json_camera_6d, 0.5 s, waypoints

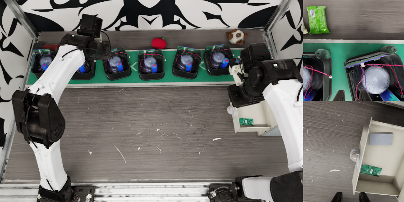R 286 -3 739, 6 25 97, 98 -22 -1, 17. L -203 -195 898, 0 -13 99, 100 -3 0, 16. Camera 881, -2 -41 -91
{"right": {"position": [0.286, -0.003, 0.739], "rotation": [-0.210, -0.944, 0.254, 0.976, -0.219, -0.007], "gripper": 0.017}, "left": {"position": [-0.203, -0.195, 0.898], "rotation": [-0.026, -0.991, -0.128, 1.000, -0.026, -0.003], "gripper": 0.016}}

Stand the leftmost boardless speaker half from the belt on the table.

{"right": {"position": [0.286, -0.003, 0.739], "rotation": [-0.210, -0.944, 0.255, 0.976, -0.219, -0.007], "gripper": 0.017}, "left": {"position": [-0.134, -0.195, 0.901], "rotation": [-0.164, -0.976, -0.140, 0.982, -0.175, 0.073], "gripper": 0.017}}
